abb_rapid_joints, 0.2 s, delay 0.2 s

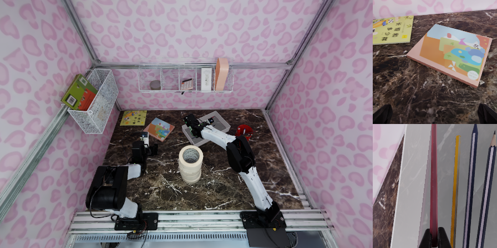R joints 37 140 117 -32 32 90, 529 -17 54, 69 -14 -71, -67 -49 -56, 7. L joints -2 89 27 35 -1 3, 398 292 74, 89 -1 -46, -4 -100 -6, 92. Camera -106 63 879, 63 0 -78, -1 -100 -1
T_ROB_R: MoveAbsJ [37.2,140.2,116.5,-32.1,31.9,90.5], vmax, fine, tool0;
T_ROB_R: g_MoveTo 6.9;
T_ROB_L: MoveAbsJ [-1.5,88.8,26.7,35.4,-1.3,3.3], vmax, fine, tool0;
T_ROB_L: g_MoveTo 92.2;

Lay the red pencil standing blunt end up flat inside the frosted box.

T_ROB_R: MoveAbsJ [37.5,142.8,115.5,-29.4,35.8,89.3], vmax, fine, tool0;
T_ROB_R: g_MoveTo 4.2;
